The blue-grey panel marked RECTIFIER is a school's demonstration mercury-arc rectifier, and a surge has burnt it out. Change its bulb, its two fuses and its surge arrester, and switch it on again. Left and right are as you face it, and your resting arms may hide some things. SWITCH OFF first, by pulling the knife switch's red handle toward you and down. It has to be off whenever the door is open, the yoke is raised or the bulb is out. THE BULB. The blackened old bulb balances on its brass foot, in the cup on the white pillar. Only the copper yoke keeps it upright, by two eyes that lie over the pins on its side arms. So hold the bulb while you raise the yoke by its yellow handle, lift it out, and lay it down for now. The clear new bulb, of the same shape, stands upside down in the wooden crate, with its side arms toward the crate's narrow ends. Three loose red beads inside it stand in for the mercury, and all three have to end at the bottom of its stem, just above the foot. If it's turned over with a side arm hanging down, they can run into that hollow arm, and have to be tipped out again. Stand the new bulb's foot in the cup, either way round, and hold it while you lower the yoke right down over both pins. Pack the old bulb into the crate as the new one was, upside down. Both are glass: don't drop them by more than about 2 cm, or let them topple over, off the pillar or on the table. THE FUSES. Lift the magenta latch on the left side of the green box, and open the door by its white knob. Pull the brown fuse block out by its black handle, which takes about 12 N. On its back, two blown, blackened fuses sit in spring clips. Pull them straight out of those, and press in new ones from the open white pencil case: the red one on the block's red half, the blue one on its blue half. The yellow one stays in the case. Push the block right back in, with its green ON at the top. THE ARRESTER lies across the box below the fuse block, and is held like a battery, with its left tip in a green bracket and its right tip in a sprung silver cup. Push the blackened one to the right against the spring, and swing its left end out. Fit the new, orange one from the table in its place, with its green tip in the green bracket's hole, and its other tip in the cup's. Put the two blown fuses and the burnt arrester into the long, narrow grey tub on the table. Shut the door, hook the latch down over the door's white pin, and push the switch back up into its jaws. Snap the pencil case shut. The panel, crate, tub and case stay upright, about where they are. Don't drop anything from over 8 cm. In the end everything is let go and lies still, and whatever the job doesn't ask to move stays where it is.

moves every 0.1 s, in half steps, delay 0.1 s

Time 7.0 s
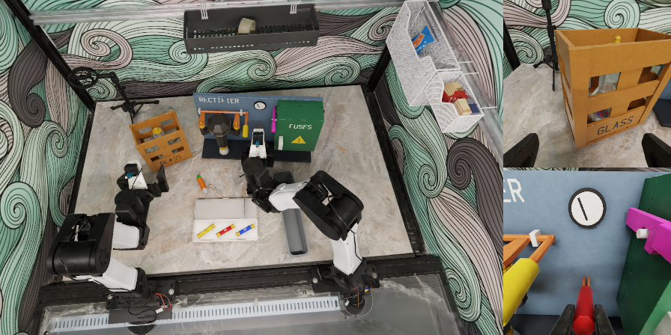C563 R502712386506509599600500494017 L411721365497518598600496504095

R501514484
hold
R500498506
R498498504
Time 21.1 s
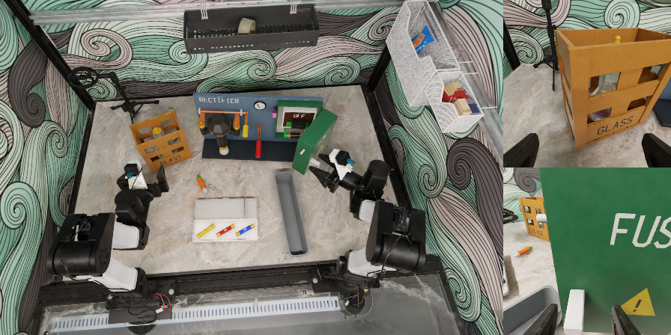C563 R545713362423513562562497578047 L411721365497518598600496504095

R497506492494500504500
R496504496
R513502509
R530498524
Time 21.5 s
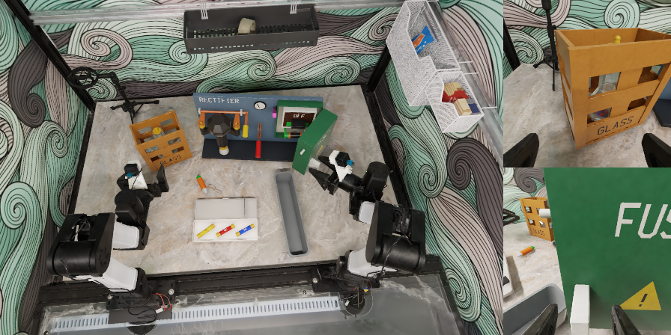C563 R545714361422514562562500578047 L411721365497518598600496504095

R550498527500506500500
R564500526500510498500
R573502513500514498500
R587502516502520496500
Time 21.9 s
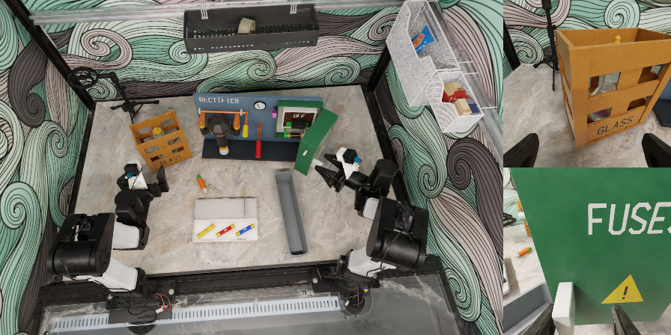C563 R551713363423513563563502577047 L411721365497518598600496504095

R597500522504526494500
R600500531505528492500
R594498538505528492500
R585498544505528492500
